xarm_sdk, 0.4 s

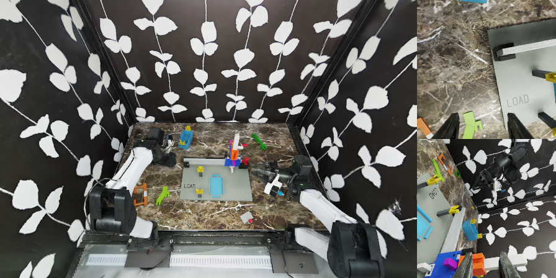R 239 -141 227, 20 98 -6, 32 -1 95, 25. L 318 249 155, 31 -20 -93, -19 -97 14, 49. Camera -124 59 883, 63 0 -77, 1 -100 1
right.set_servo_cartesian([238.5, -141.4, 226.7, 93.4, -18.1, 167.3])
right.set_gripper_position(230)
left.set_servo_cartesian([317.8, 248.7, 154.9, 171.2, -19.6, -7.9])
left.set_gripper_position(454)

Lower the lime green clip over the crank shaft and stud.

right.set_servo_cartesian([238.4, -141.4, 226.7, 93.4, -18.1, 167.3])
right.set_gripper_position(227)
left.set_servo_cartesian([254.2, 286.1, 90.2, 179.0, -3.4, 1.1])
left.set_gripper_position(465)
